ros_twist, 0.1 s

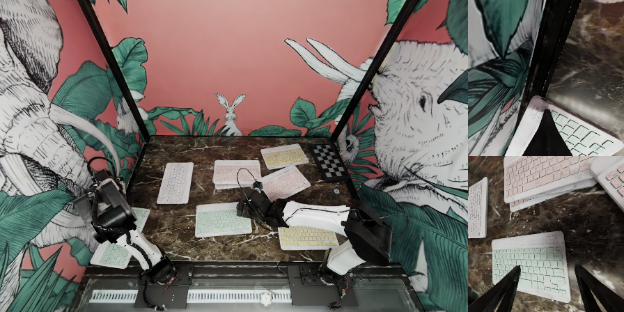R 239 -5 72, 49 32 -81, 0 -93 -37, 80. L 263 555 24, 12 22 -97, 32 -93 -18, 0. Camera -132 60 869, 64 -1 -77, 0 -100 1

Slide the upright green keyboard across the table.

right_twist: {linear: {x: 0.000, y: 0.000, z: 0.000}, angular: {x: 0.00, y: 0.00, z: 0.00}}
right_gripper: {position: 0.080}
left_twist: {linear: {x: -0.037, y: 0.052, z: -0.008}, angular: {x: 0.29, y: 0.28, z: -0.37}}
left_gripper: {position: 0.000}
